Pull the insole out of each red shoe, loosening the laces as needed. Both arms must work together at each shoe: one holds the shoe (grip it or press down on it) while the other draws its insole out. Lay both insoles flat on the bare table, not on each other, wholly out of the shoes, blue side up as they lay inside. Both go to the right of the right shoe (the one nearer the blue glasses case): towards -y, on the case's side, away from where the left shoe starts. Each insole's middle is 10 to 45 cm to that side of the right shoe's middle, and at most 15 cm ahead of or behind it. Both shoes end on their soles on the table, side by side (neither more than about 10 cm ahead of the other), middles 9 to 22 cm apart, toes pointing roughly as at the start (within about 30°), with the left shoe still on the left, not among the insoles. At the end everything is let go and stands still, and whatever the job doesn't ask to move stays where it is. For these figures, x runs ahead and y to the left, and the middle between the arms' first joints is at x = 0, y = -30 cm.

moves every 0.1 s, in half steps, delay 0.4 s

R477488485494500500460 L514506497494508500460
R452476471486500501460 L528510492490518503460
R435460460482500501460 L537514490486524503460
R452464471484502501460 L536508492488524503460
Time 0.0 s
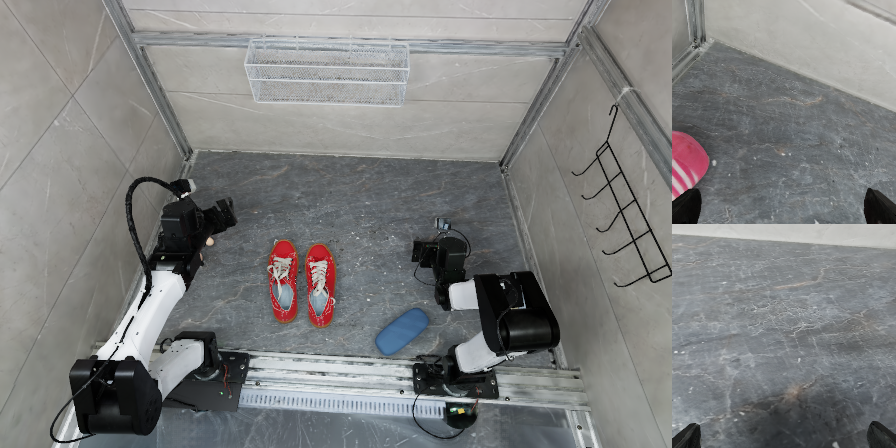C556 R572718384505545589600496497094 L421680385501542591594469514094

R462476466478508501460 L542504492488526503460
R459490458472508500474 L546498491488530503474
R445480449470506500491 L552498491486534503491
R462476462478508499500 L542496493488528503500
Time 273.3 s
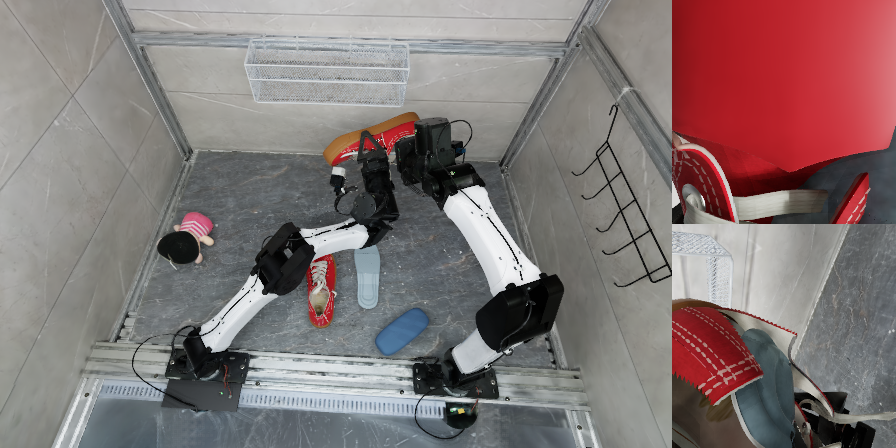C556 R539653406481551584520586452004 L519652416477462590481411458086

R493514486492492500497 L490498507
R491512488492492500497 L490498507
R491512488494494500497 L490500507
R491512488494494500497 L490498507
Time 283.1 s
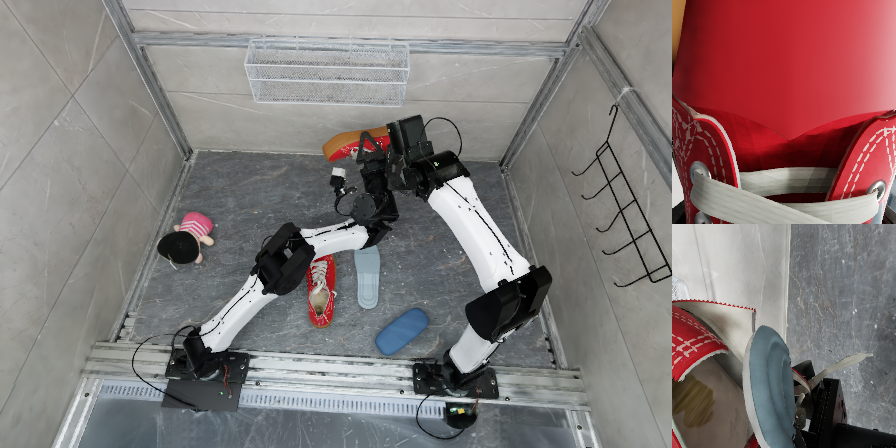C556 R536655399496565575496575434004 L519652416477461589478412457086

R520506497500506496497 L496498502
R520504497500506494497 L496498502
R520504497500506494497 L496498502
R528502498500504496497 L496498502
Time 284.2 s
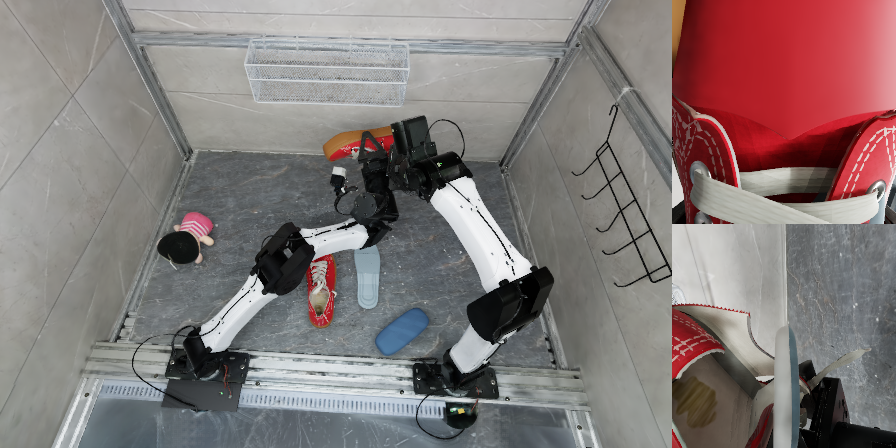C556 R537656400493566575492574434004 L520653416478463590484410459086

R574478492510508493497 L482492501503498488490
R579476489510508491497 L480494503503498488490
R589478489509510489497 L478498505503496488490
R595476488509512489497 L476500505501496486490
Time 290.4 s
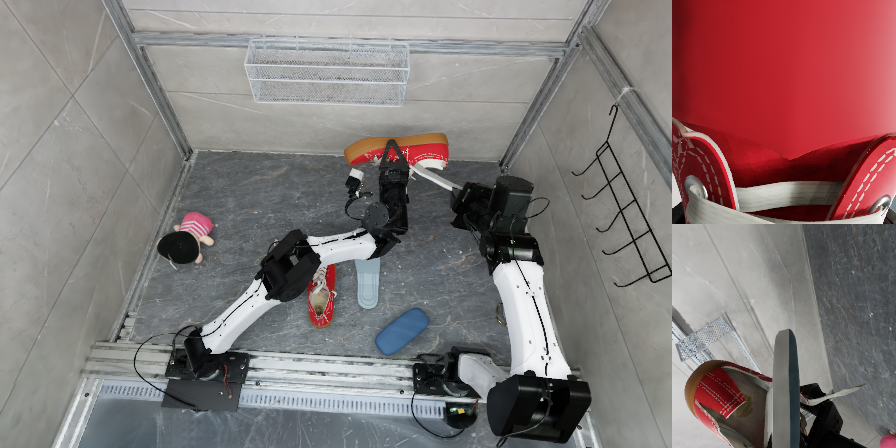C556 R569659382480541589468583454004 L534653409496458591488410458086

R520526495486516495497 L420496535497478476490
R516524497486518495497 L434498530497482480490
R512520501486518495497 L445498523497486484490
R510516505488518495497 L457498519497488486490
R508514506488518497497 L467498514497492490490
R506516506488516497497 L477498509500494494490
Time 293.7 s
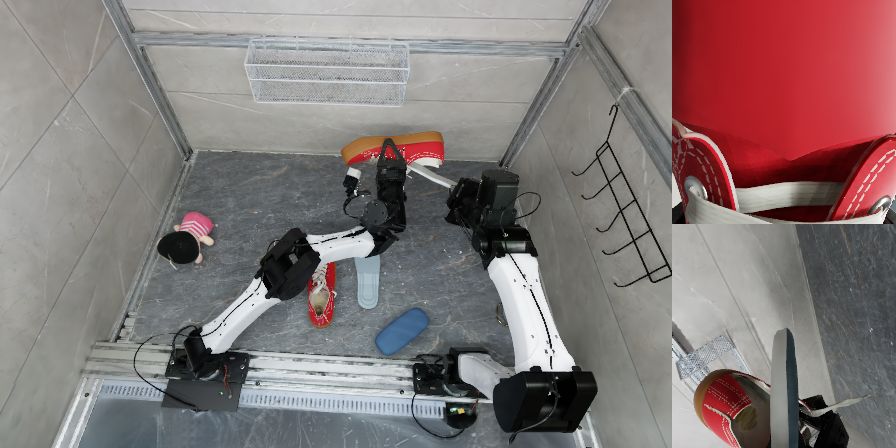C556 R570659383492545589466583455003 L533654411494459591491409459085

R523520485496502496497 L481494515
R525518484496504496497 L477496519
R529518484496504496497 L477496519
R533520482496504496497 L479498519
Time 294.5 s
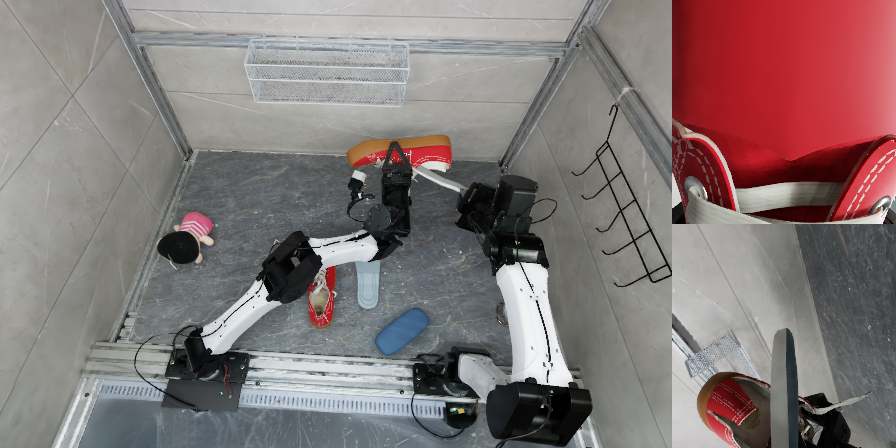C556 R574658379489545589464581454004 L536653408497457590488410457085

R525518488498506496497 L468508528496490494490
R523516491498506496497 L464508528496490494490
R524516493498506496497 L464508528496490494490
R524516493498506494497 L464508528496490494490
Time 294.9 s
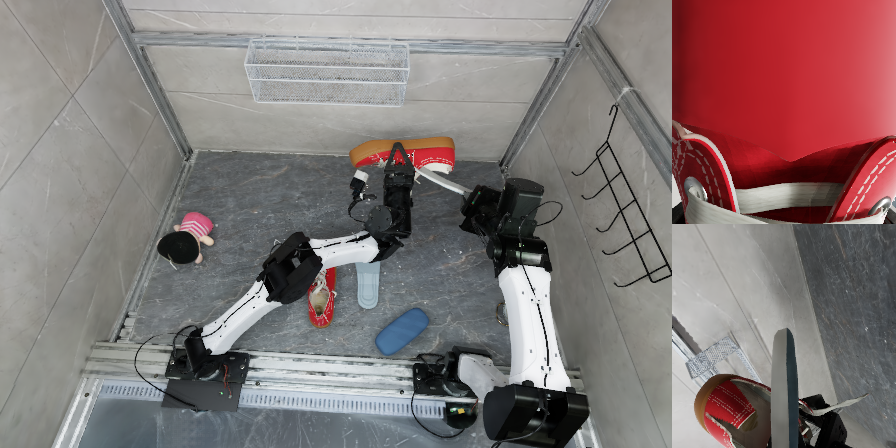C556 R575659378489545589465581454003 L537652406500456590489411457085

R524516493498506494497 L464508528494490494490
R524516493498506494497 L462508528494490494490
R524516493498506494497 L462508530494490494490
R521510483496510492497 L464508528494490494490
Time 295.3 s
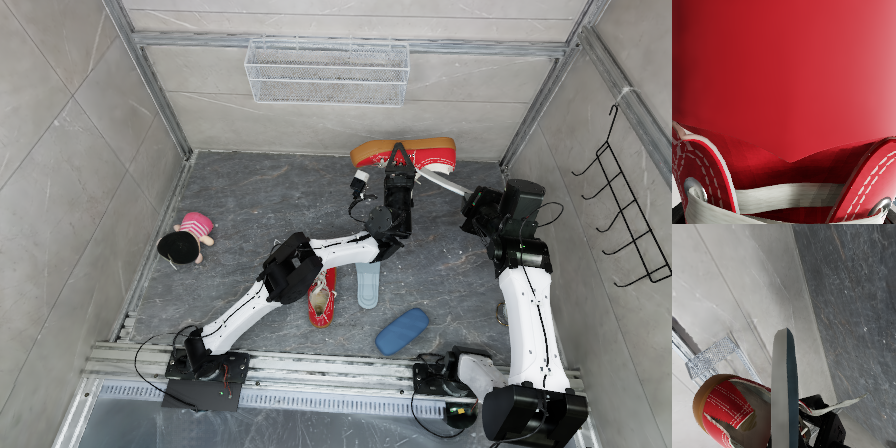C556 R575659378488545588465581454003 L538652406500456590489411456085

R521504475493514490497 L464508528494490494490
R518498467493518488497 L462508528494490494490
R518490463493522488497 L462508530494488494490
R518486461493522488497 L460508530494488496490
R512482461493520490497 L468512530492488500490
R500476462496514492497 L485514519492490506490
R492468462500510494497 L506514506493496512490
R488468473 L520512495493500514490
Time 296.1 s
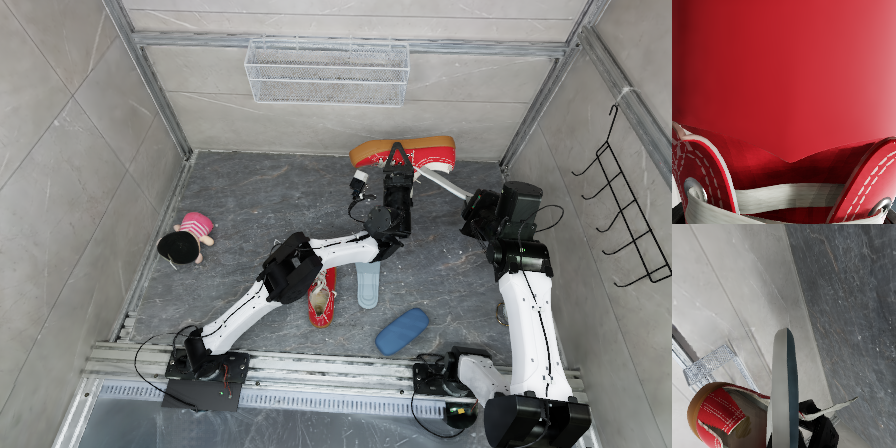C556 R578659373500550586465581453004 L533652409495455589483412455085

R485470483508498502497 L522510495495502514490
R479470491510492505497 L524510495495502514490
R472466496512486507497 L522510497495502514490
R468462500515484509497 L518510497497502512490
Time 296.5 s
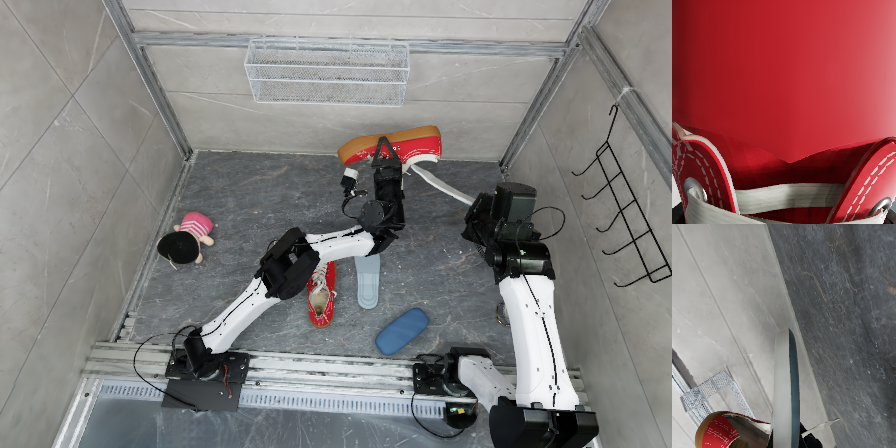C556 R580659369512555583465580452004 L529652411490457590483412456085

R466460502517482509497 L510506499498502508490
R466462502517482509497 L504502502
R470472504512484507497
R476482507508486506497 L500492500
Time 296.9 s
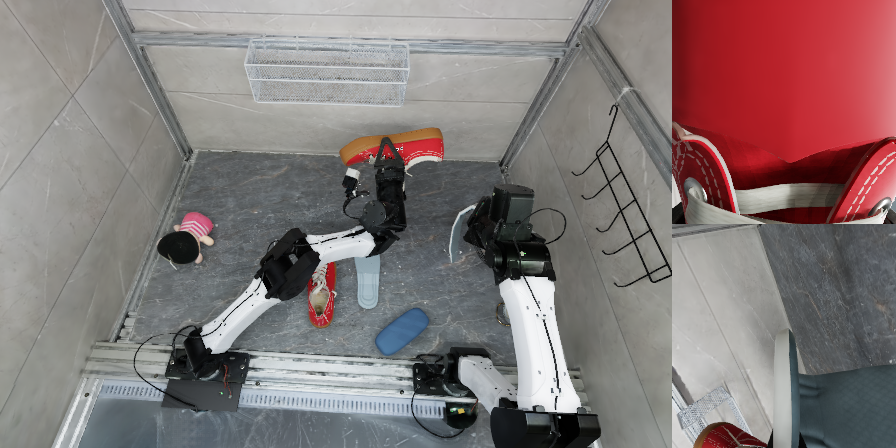C556 R582660368517557581465580451004 L532653411492458591487410458085

R483490509504490504497 L498492500
R490496507502494502497 L498492500
R496500504 L498492500
R500502504 L500496500
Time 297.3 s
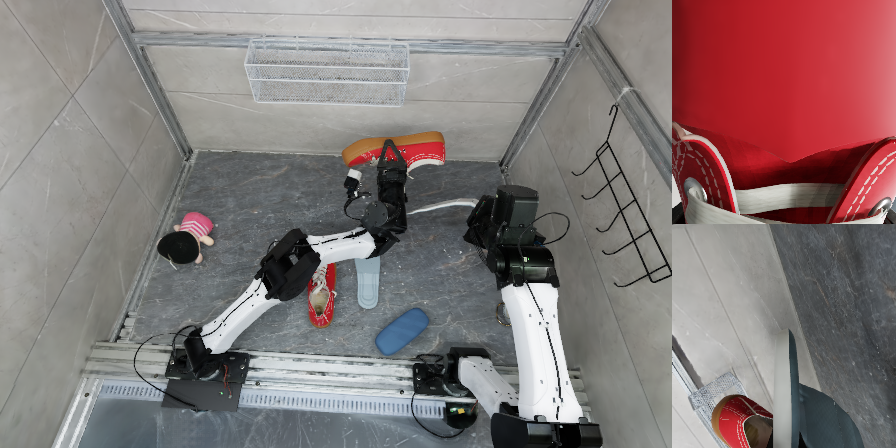C556 R579656367511553584465581454004 L532654411493459591489409459085

R502504502
R502504500
R502504500
hold
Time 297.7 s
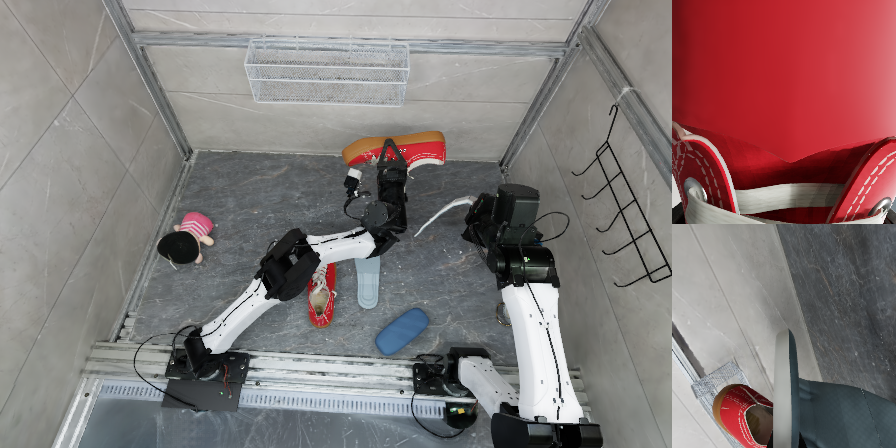C556 R577655368508551586465582454004 L532653410494459591489410458085

hold
hold
hold
hold
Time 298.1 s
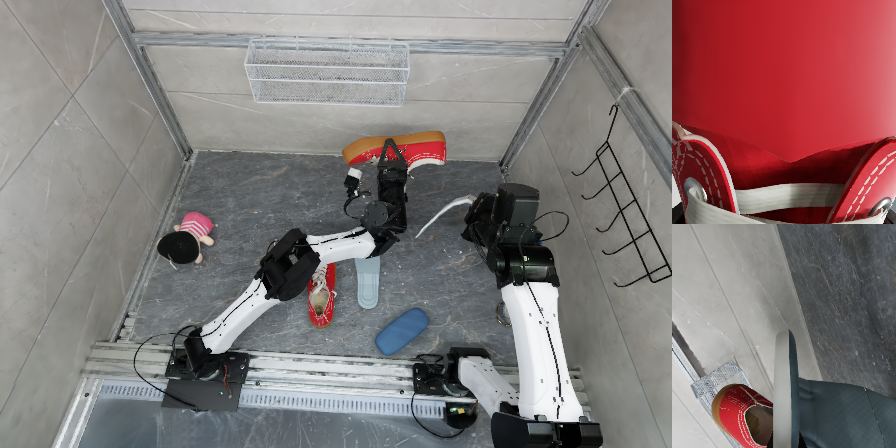C556 R577655368508551585465582454004 L532653410494458591489410458085

hold
hold
hold
hold
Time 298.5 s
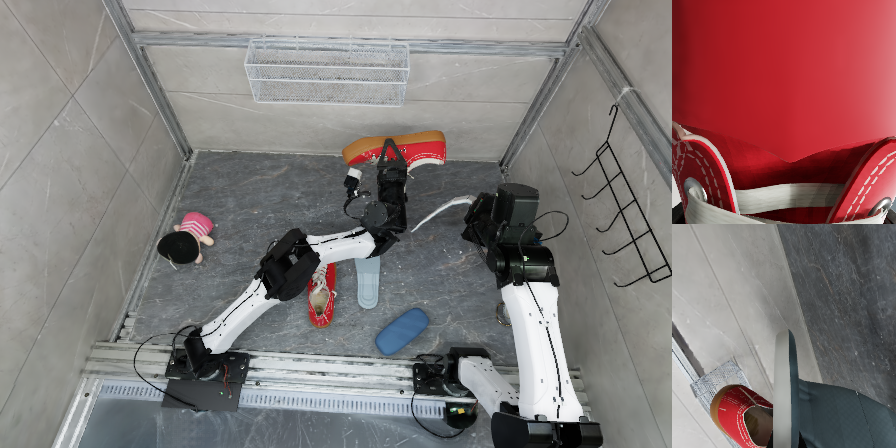C556 R577655368508551585465582454004 L532653410494458591488410458085

hold
R502506498495494486497 L485508489493502514490
R502510498490486473497 L469512480488502529490
R502514496486480461497 L454514471482504541490
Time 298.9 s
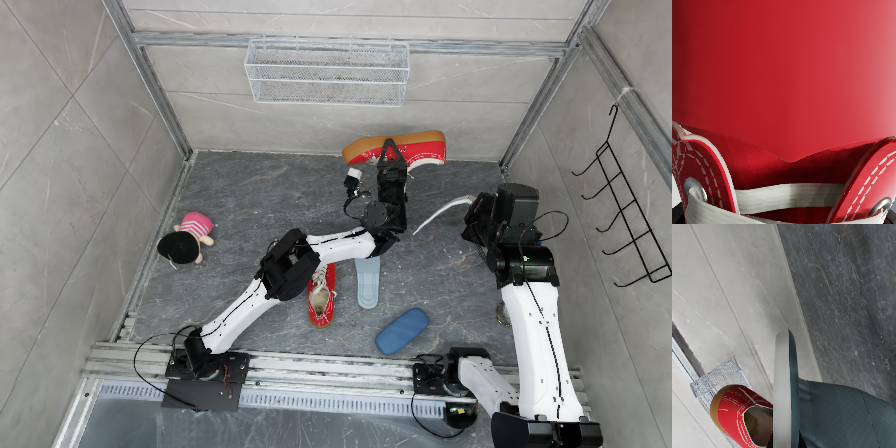C556 R577655368508551585465582454004 L532653410494458591488410458085

R502516494481476455497 L450496465484504541490
R501514490481476453497 L450492465487504545490
R503512490481476451497 L452502469485504549490
R503514488481474449497 L452520473481504553490
R505514488481476449497 L453534477479502555490
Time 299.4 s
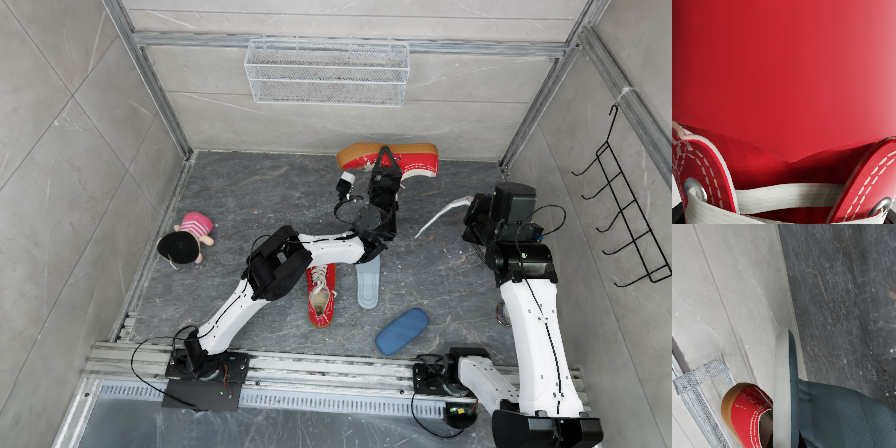C556 R577657369508555583481583447004 L527657406503466594504406466085

R507516488481474449497 L451538477477502555490
R507516488481474449497 L450540475475502556490
R507516490479474449497 L448542473475502556490
R505516490479474449497 L444544473473502556490
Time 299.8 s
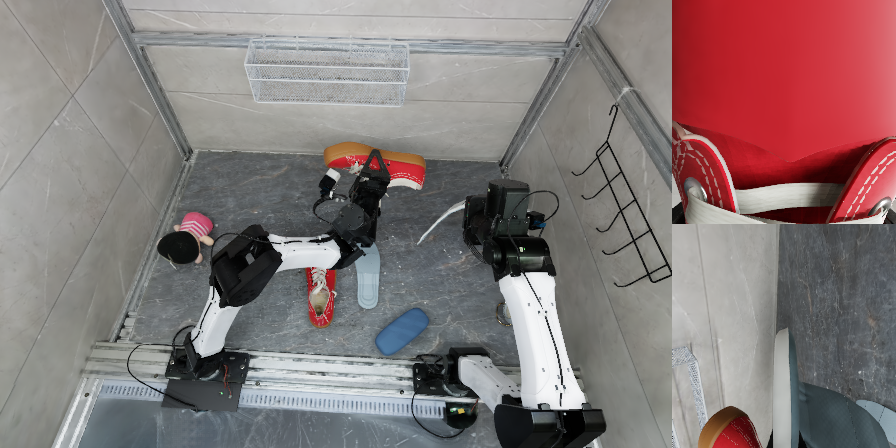C556 R577659368510559580508580440004 L519655400514474596523407472085

R507514490479474449497 L442550475471502556490
R509516487479474451497 L440556476469502556490
R509516487479474451497 L438562474467502556490
R509516487479474451497 L436568472465502556490
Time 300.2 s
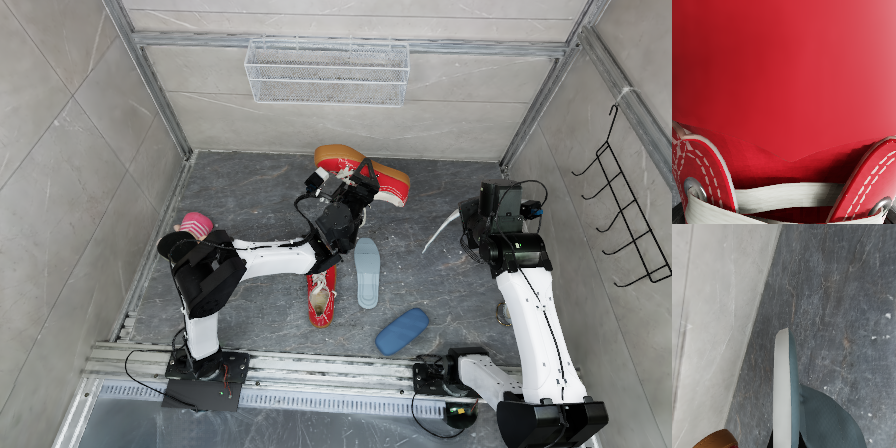C556 R577662368514563576535569437004 L512657394523489597543412479085

R507518490479472451497 L434572472463502556490
R509520489477472451497 L432574472463502556490
R509522489475472451497 L428578470461502556490
R509526487475472451497 L428576468461502554490
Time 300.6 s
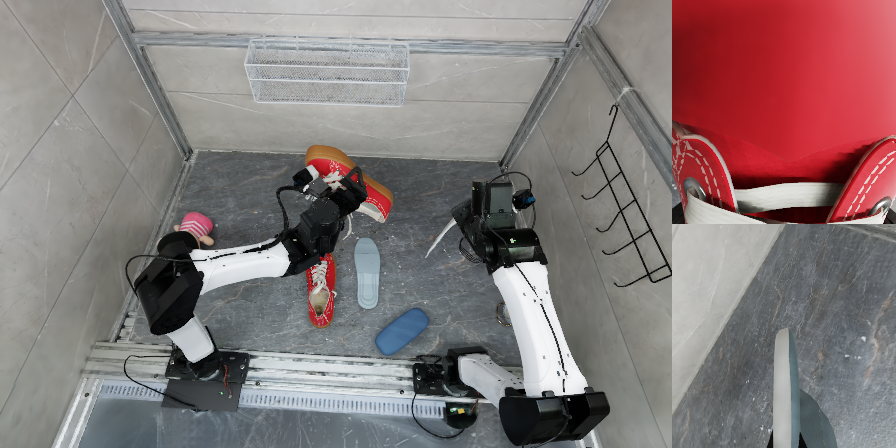C556 R577664367518566573558553438004 L505659389530508595561422487085

R509526487475472451497 L426572468461502552490
R509528485475472453497 L426560470461502548490
R511534485471472454497 L426550472463502544490
R511540485469472452497 L426544470462502542490
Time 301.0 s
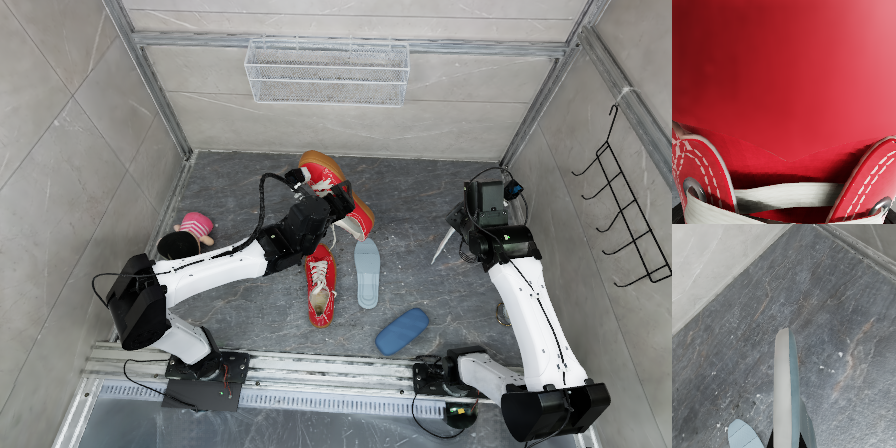C556 R576667367522568570577532444004 L497667383533532589576436495085

R511542485469470452497 L424546468460504542490
R509542483469470454497 L424550466458504543490
R511540483469470454497 L422554467458504543490
R509540485469470454497 L422558465458506541490
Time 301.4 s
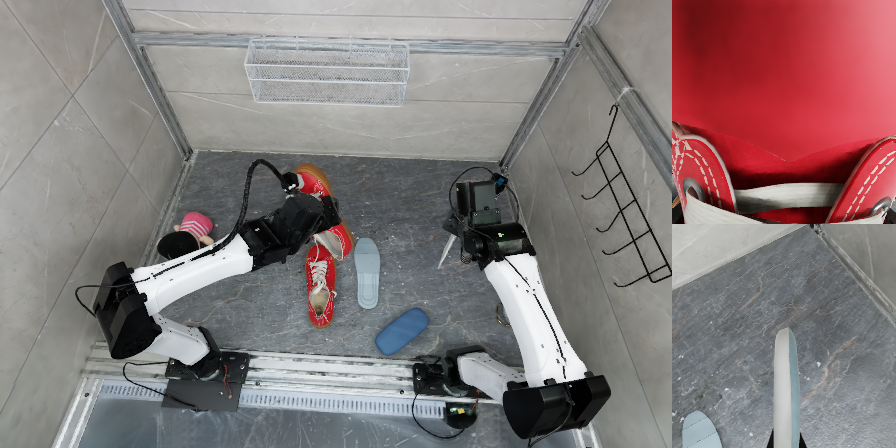C556 R577668367526569567589510455004 L489675378530556578587451502085

R511542485469470454497 L422562465456506539490
R511542485469470454497 L422566465454506539490
R511540485469470456497 L424568464452506537490
R509538487469470456497 L428572464450508537490
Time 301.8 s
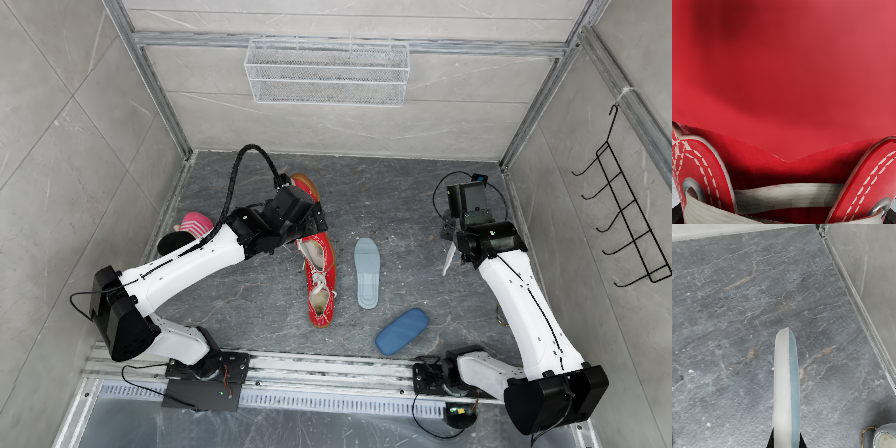C556 R576672367530571564595486471004 L480680372524575561593464507085

R509536489469470456497 L426580462446508537490
R509538489469470456497 L425582460444508535490
R509538489471470456497 L425580458444508533490
R511538489471470456497 L425580454444510531490
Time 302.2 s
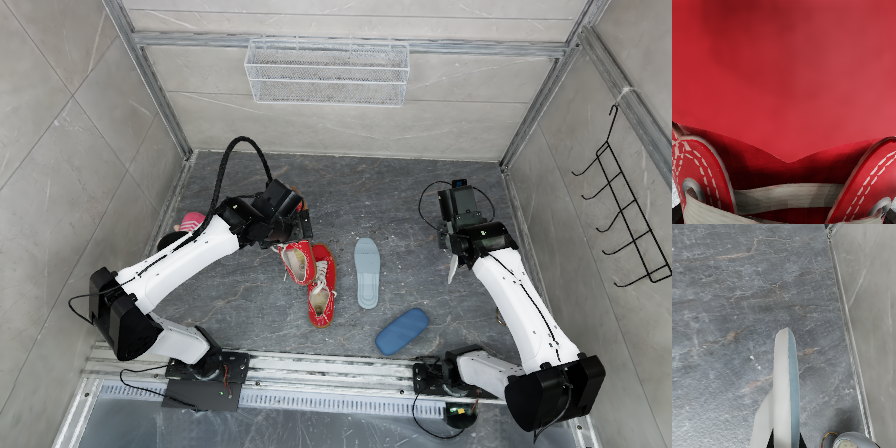C556 R577677366535572560593464490004 L472686367519589542596475510085

R509536489471470458497 L433582456450510531490
R510534491471470458497 L437586456454510529490
R510536493471470458497 L449598459462508526490
R510538491471470458497 L453612459467506526490
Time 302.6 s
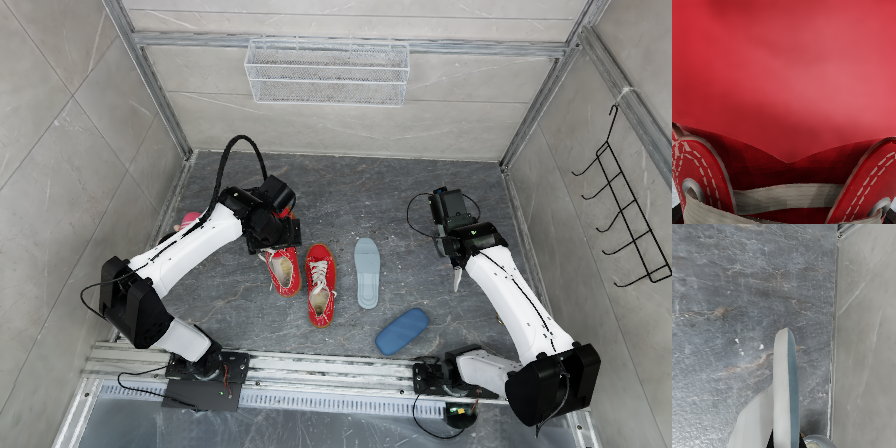C556 R576682365539573556583446512004 L464696363512598518598486512085

R512538491469470458497 L464620464475506524490
R510536491469470458497 L470620474483504521490
R510534493469470458497 L477600483487504519490
R510536491469470458497 L479584489491502519490
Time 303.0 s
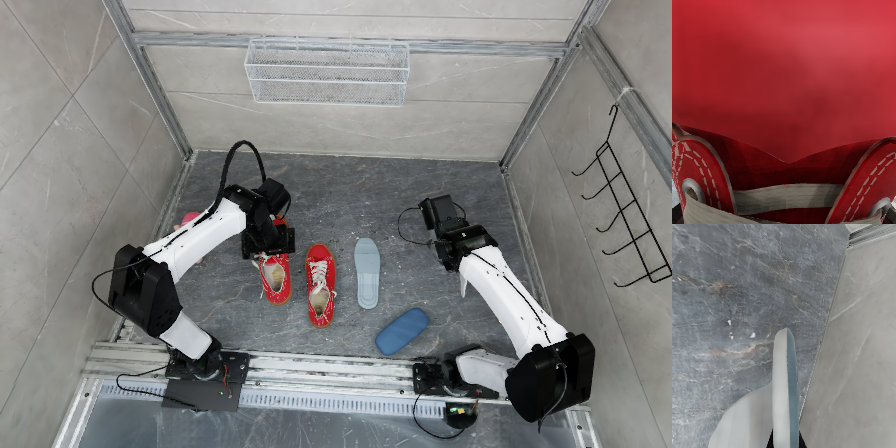C556 R576688365545572553566433535004 L459708359508600502599492511085

R510540491470470460497 L479566491491502519490
R510542491472472460497 L477558489491502519490
R498556500476478467497 L475556483489502521490
R485570509482484475497 L473556478487502521490
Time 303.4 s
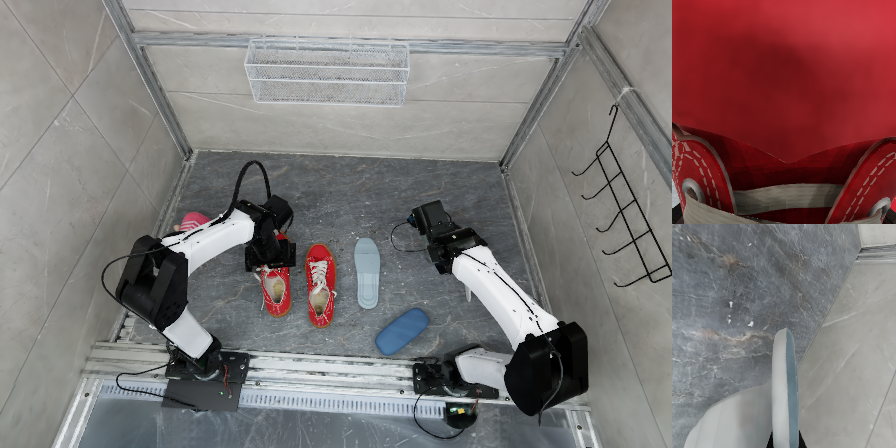C556 R576692365549570552548429552004 L460718359508600500599492511085

R487562511489492483497 L468552474485502521490
R483564513495498488497 L468550472485502523490
R481562517500502494497 L468550472485500523490
R477570519 L468550472485500523490
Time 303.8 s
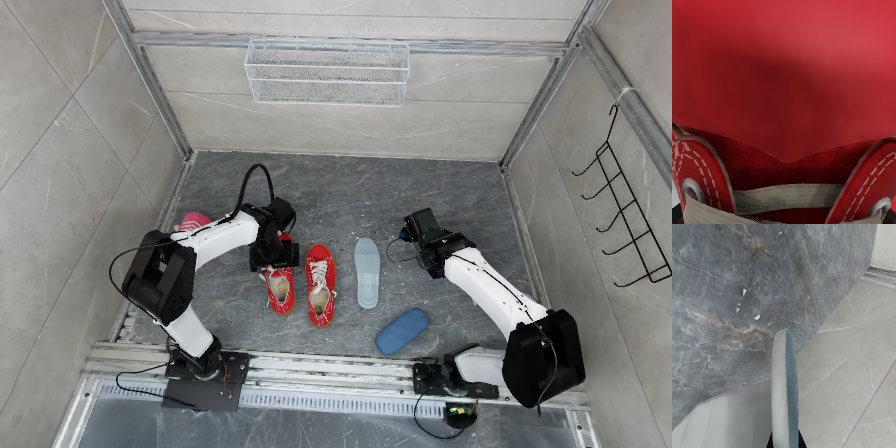C556 R575700365552569550528430566004 L461722361509600503599491510085

R479574519 L466546468483500523490
R481566517504506502497 L464542468483500523490
R485556515506506502497 L462538466485500523490
R492540508506506502497 L462536466485500523490
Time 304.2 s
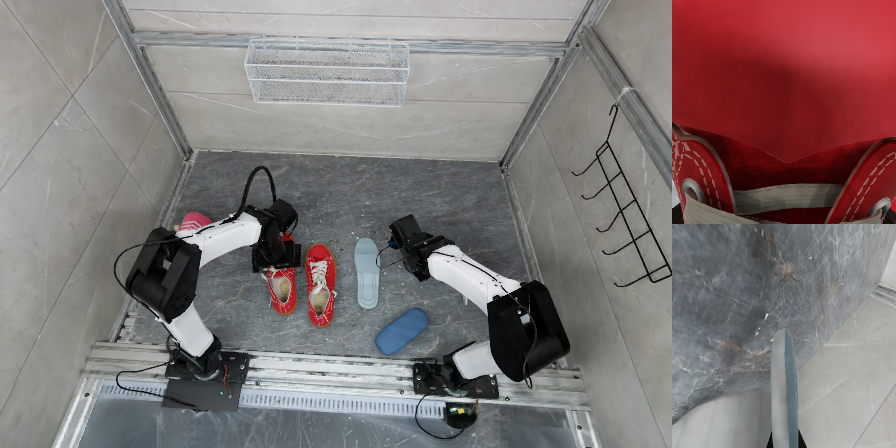C556 R570710368554568549522432570004 L462724362510599503599490510085

R498534504504508500497 L462536464485500523490
R500532500502508500497 L462534466483500523490
R502532496500506498497 L464530468485500521490
R502528496498506498497 L471520478489500517490
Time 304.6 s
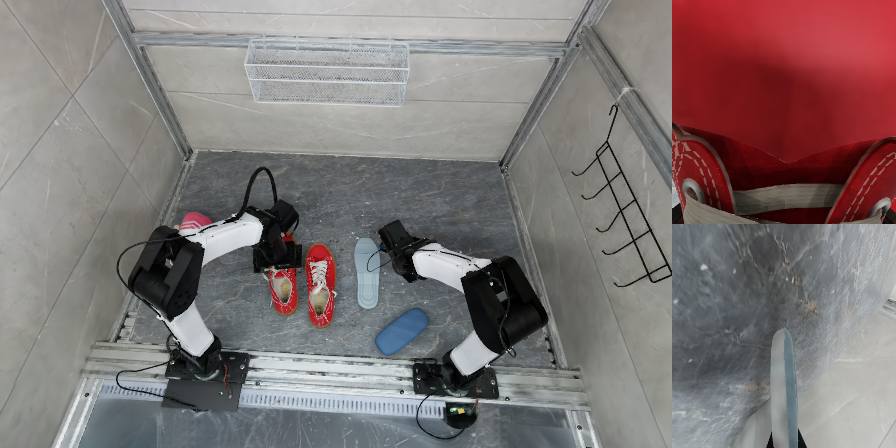C556 R566719372553568550522431569004 L463725363510599503599490510085

R504524494 L479508487495500512490
R504526494498506498497 L488500495498500508490
R504524494 L494500498
R504522496
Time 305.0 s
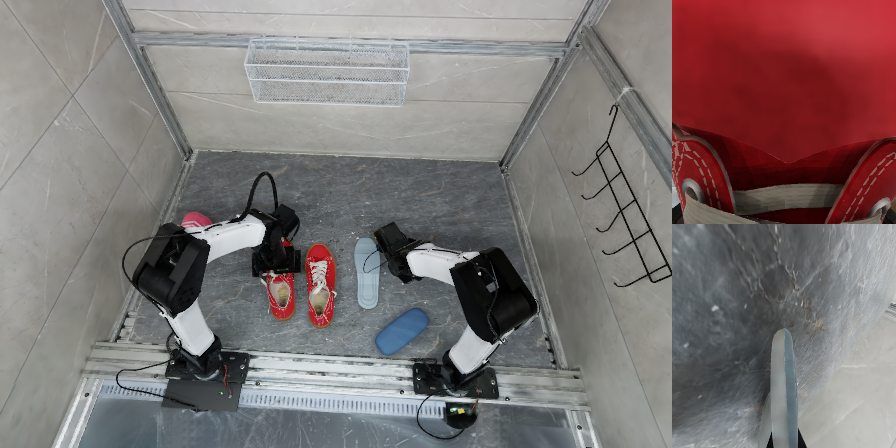C556 R565723374553567551523430568004 L460729359503600496599497510085

R506518494
R508514492
R507510490
R507510490
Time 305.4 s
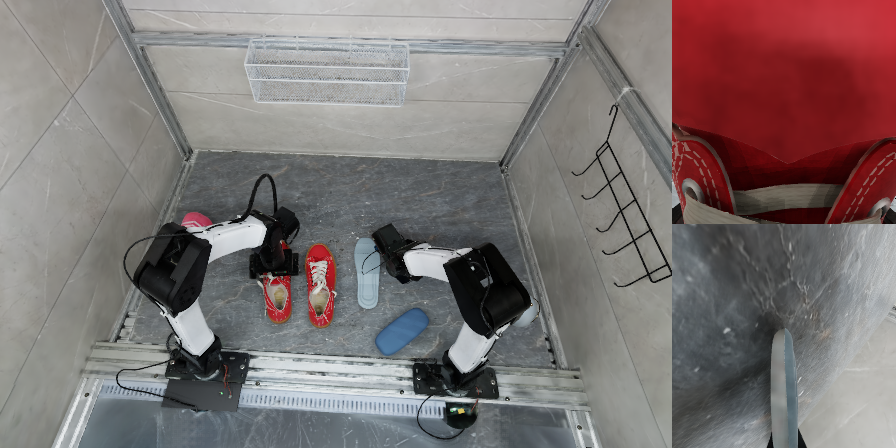C556 R564726374554567551523430568004 L458729358500600496600500510085

R507510488
R507510488496504498497
R509508487
R509506489
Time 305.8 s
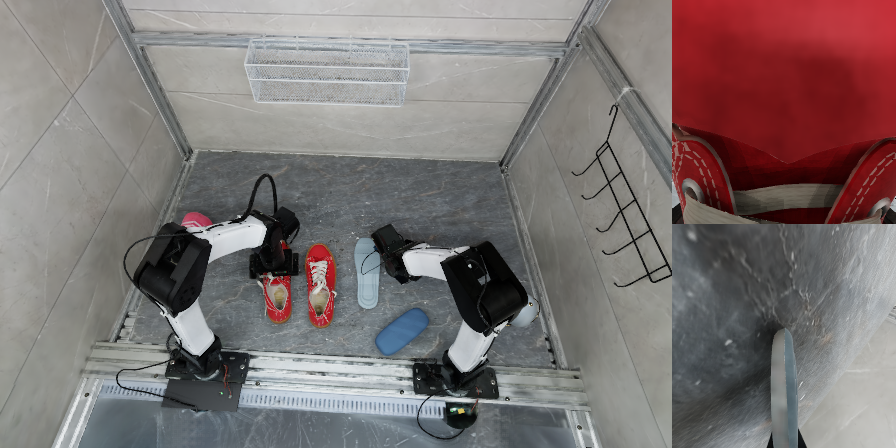C556 R564726375553567551523430567004 L458729358500600496600500510085

R507506490
R507506490
R508504492
R506504494
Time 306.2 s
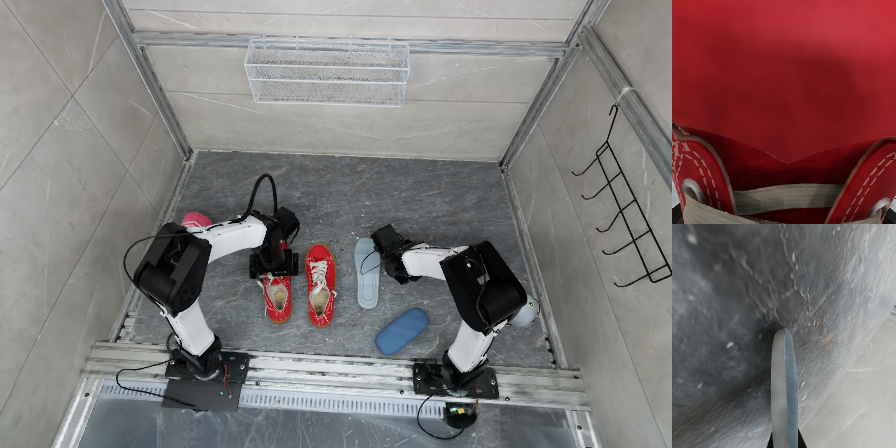C556 R564727375554567551525430567004 L458729358500600496600500510085

R504502494
R504502496
R502502498
hold
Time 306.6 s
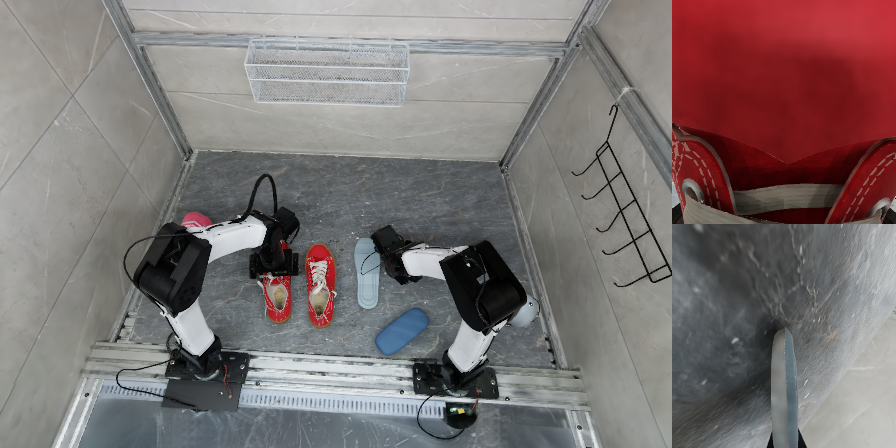C556 R565727374554567550524430567004 L458729358500600496600500510085

hold
hold
hold
R498500500500500500521 L502498500500500498514
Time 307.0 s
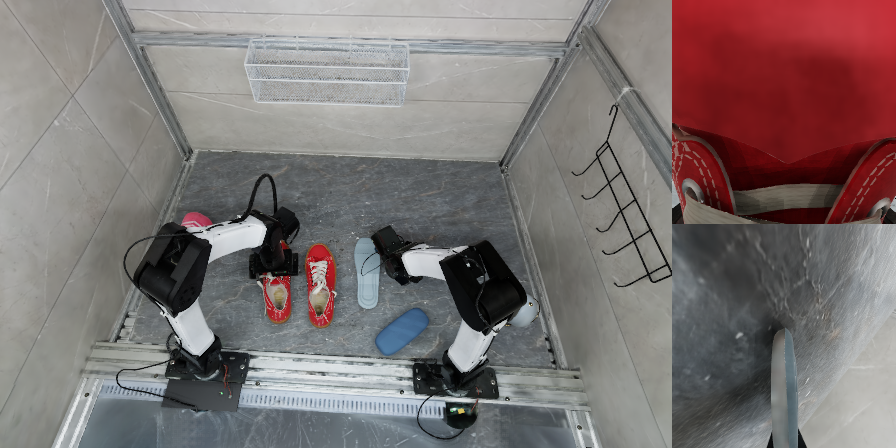C556 R565727373555567549524431568004 L458729358499600496599501510085

R498500500500500500521 L502498500500500498509
R496492496500500500515 L502490502500500498508
R492484494 L504482506
R481458479 L507452512
R468430468 L507426512
R460404460508500504500 L505402512
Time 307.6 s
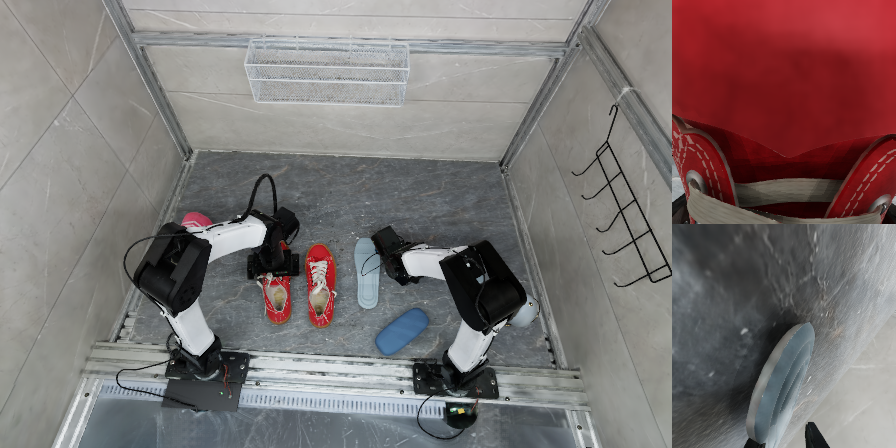C556 R565727373556568548523431569023 L457729357499600494599502510093

R460392460510504505500 L502392508
R465394454508506502500 L498390502
R473402448506506500500 L494394498
R488428461504506498500 L492428492
